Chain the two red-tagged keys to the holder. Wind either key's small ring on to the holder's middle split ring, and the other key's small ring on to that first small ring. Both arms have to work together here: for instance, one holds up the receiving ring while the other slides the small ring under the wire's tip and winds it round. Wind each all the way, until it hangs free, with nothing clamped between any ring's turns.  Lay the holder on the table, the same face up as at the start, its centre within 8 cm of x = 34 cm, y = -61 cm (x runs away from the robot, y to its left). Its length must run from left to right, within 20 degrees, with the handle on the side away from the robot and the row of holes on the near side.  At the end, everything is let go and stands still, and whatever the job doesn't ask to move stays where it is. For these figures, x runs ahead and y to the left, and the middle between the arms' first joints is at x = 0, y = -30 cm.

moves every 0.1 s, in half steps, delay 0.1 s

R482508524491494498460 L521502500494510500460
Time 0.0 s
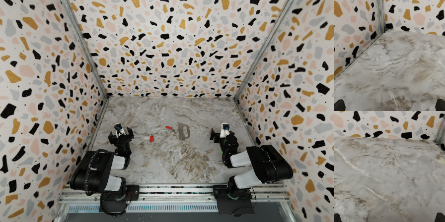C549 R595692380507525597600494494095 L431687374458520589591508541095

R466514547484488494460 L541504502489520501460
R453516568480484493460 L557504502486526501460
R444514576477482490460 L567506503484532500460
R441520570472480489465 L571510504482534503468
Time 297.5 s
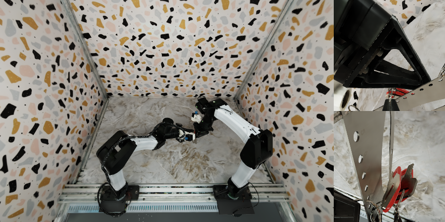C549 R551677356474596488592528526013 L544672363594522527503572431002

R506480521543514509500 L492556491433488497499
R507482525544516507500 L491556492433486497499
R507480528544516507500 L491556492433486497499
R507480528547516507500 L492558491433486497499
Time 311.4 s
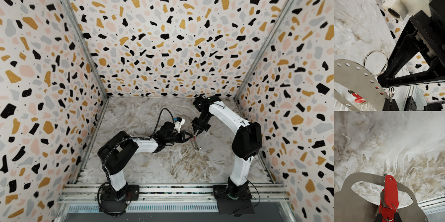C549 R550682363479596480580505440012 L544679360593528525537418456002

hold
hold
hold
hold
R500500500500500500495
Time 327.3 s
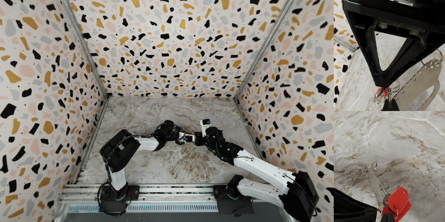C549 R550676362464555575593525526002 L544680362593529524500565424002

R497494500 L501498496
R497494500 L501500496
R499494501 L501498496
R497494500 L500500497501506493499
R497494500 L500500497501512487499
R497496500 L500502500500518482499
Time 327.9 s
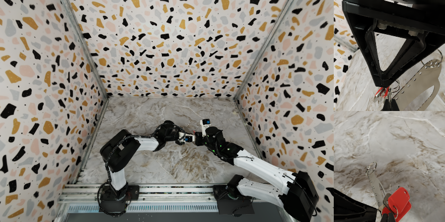C549 R550676362464555575593525526002 L544680361593527524501565424002

R499496501 L499504501500522479499
R496496502 L499502501502518483499
R494496500 L497500497501512490499
R494494500 L497500497500506494499
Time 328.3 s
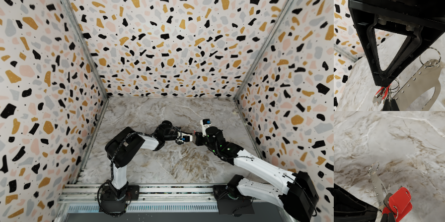C549 R550676363465555575594525525002 L545680362597519517501565424002

R494496500
R496496499
hold
L500504497
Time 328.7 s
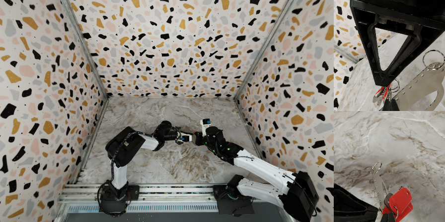C549 R550676363465555576593525525002 L545680362597517517502565424002

L500504497
L500504497
hold
hold
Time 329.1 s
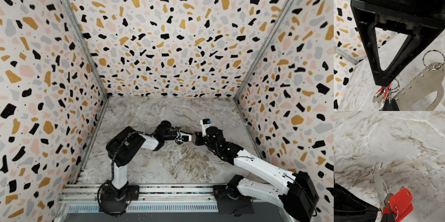C549 R550676363464555576593525526002 L544680362597516516501565424002

L501504499
L501504499
L501504499
L501504499
L501504499
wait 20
R499500501500500500514 L497500500
R500500500500500500509
R503500497513504503505
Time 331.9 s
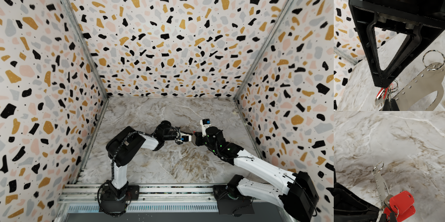C549 R549676362463555575593526527008 L544680362597516515501565424002

R514498502527514505500
R518498500540518509500
R517484507548522513500
R517462523543524514500
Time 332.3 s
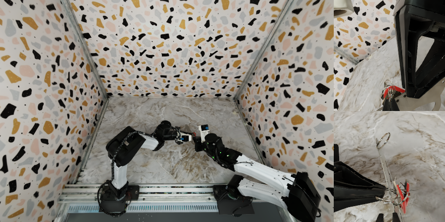C549 R548684356460550576592524532010 L544680362597516516502565424002

R518448532551528518500
R518444534557530521500
R517458529558530519500
R520458529559530520500
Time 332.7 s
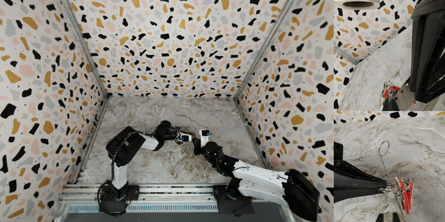C549 R547686356461536585592522533010 L544680362597516516502565424002

R520438531551528524500
R522422530543526524500
R521414527533522524500
R521432521524520518500
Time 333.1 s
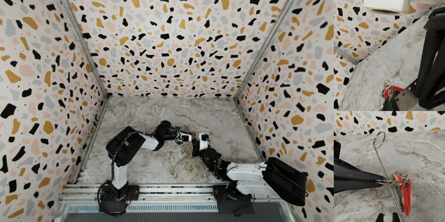C549 R547686357463522590592521532010 L544680362597516516502565424002

R524454518516518512500
R522462517513518509500
R519470514512514508500
R515478510506510505500
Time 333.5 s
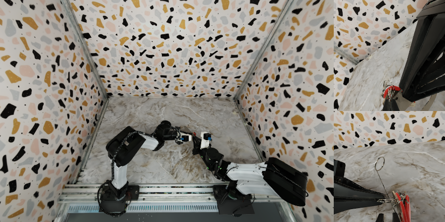C549 R548681359466515593592523530010 L544680362597516516502565424002

R509488508503506503500
R504496504
R502500504
hold
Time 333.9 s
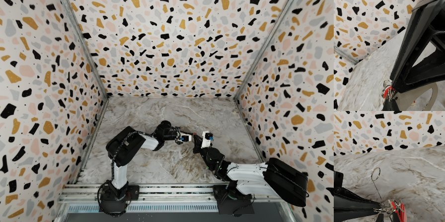C549 R549679359469512594593524528010 L544680362597517516501565424002

hold
hold
R497502500500500500495
R497502500500500500495
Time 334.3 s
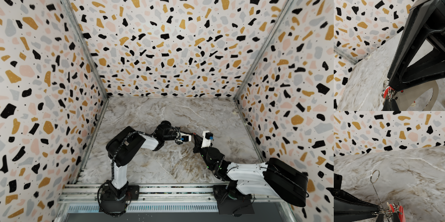C549 R549678360469511595593524527007 L544681362597517516501565424002

R497504500499498499495
R496502499
R496502499
R496502499
R496502499
R496502499
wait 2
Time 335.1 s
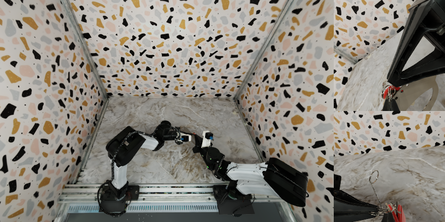C549 R549678360470512595593524527000 L544681362597517516501565424002

hold
hold
hold
hold
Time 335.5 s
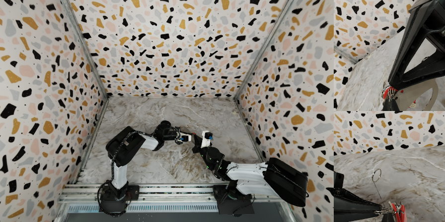C549 R549679360468512594593524528000 L544681362597517516501565424002

R505500497497504503500
R507500493496506504500
R505496491491510513500
R507494493486514519500
R507496495479518527514
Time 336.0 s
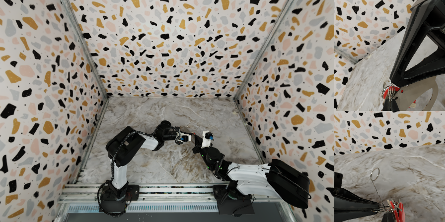C549 R549678359470513594593527526000 L544680362597517516501565424002

R510502498473522530509
R513510498469524532507
R514516496467524532500
R517518496465524533500
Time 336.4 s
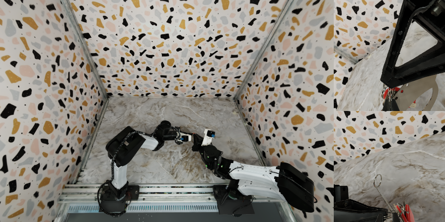C549 R548675359474519595589543515010 L544680362597517516501565424002

R517518496465524533500
R515518498465526533500
R517520499467526532500
R518520500467526532500
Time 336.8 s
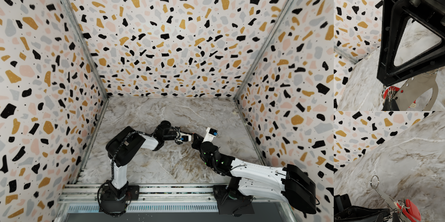C549 R548674359479529593580559499010 L544680362597517516501565424002

R518524500465526530500
R516524500465524530500
R513526501465524530500
R511528496471516520500
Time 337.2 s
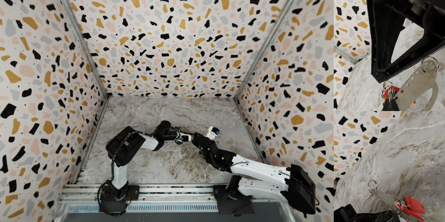C549 R549674360483539591568571482010 L544680362597517516501565424002

R511528494481510510500
R509524492487506502500
R507518495492504501500
R507514498496504499500
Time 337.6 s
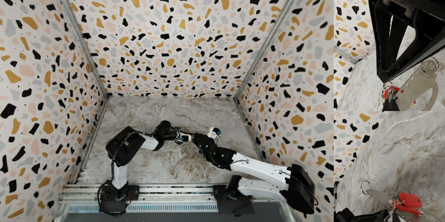C549 R550676360485546588562574472010 L544680362597517516501565424002

R506510500
R506508500
R506506500
R503504500
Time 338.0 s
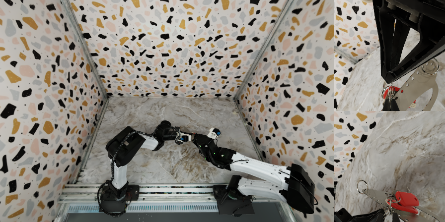C549 R550677359485547587561573471010 L544680362597517516501565424002

R503502500
hold
hold
hold
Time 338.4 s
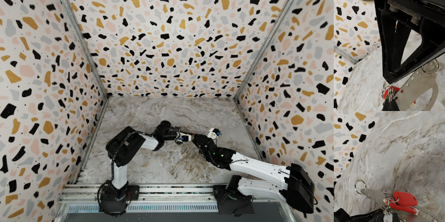C549 R550677359486548587561573470010 L544680362597517516501565424002

R503500505
R505500510
R504502514
R498504517
R494502513
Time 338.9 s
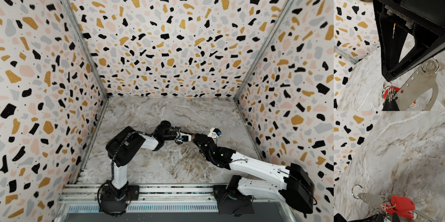C549 R552678361489548587561572468010 L544680362597517516501565424002

R491498508501494501500
R489494504502494504500
R487494502502492504500
R487494502502494504500
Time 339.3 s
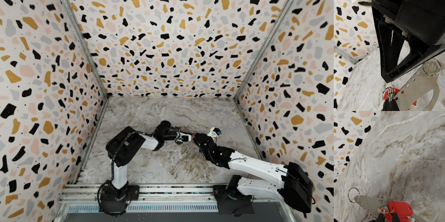C549 R552679362489548587562572468010 L544680362597517516501565424002

R487494502502494504500
R490494502503494503500
R493496502
hold
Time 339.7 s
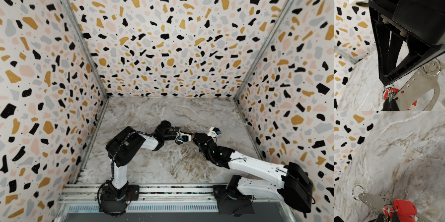C549 R551678362487548587562573469010 L544680362597517516501565424002

hold
hold
hold
hold
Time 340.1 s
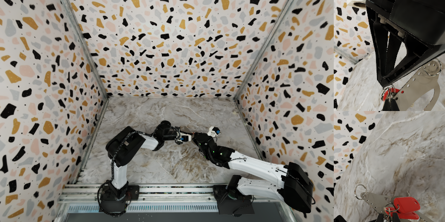C549 R550678362486547587562573471010 L544680362597517516501565424002

hold
hold
hold
hold
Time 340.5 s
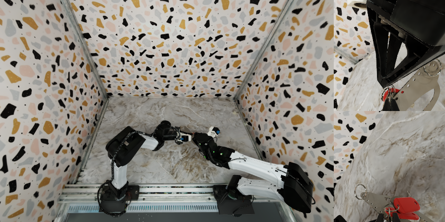C549 R550678362486547587562573471010 L544680362597517516501565424002

hold
hold
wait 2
R501500499499500499491
R501500499499500499491
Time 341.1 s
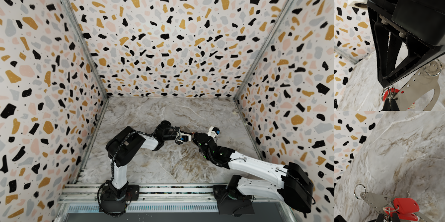C549 R550678362486547587562573471006 L544680362597517516501565424002

hold
hold
hold
hold
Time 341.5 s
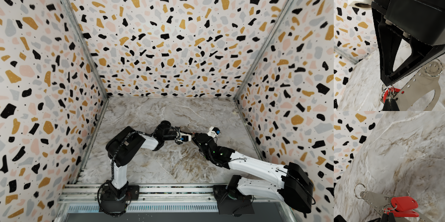C549 R551678362486547587562573471002 L544680362597517516501565424002

hold
hold
hold
hold
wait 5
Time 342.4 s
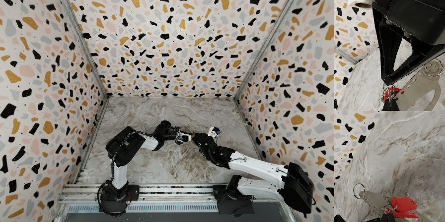C549 R551678362486548587562573470002 L544680362597517516501565424002

hold
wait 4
R499500501490492505499
R500500503481484507499
R500500500471476509499
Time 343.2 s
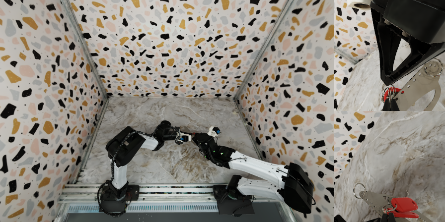C549 R551678362484550585562572469002 L544680362597517516501565424002

R497500497468470509499
R496500496468466509499
R496502496468466509499
R496502496468466509499
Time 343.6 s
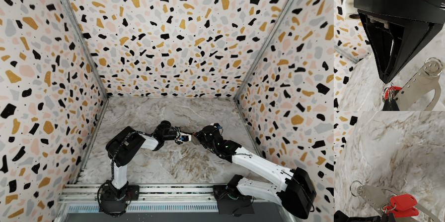C549 R551678363471562573561571464002 L544680362597517516502565424002

R494504495468464509499
R493506496468464509499
R496508496469464510499
R494508495469464510499
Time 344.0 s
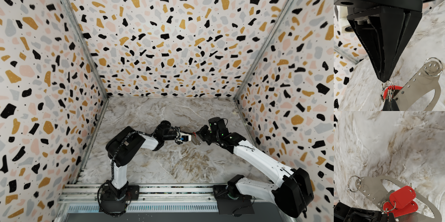C549 R552677363457571556561569460002 L544680362597516516502565424002

R494506495471464512499
R494504495471464512499
R494504495471464512499
R494502495481472510499
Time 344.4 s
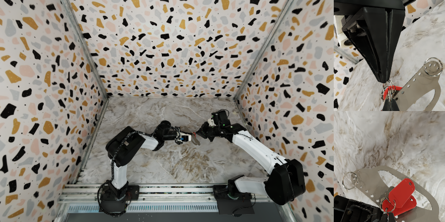C549 R552678364445576536563565458002 L544680362597517516501565424002

R495500493491480508499
R497500492499488504499
R498500496500492503499
hold
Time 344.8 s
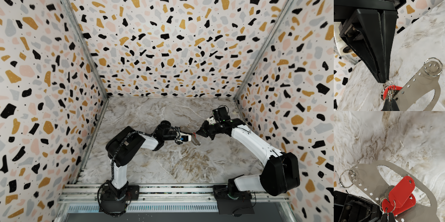C549 R552678364441576527564565459002 L544680362597517515501565424002

hold
hold
hold
hold
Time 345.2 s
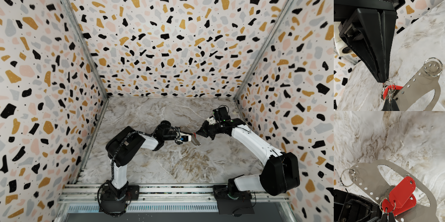C549 R552678364440576526565565460002 L544680362597517515501565424002

hold
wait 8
R497500500490492505499
R497500500482484508499
R494502500477478511499
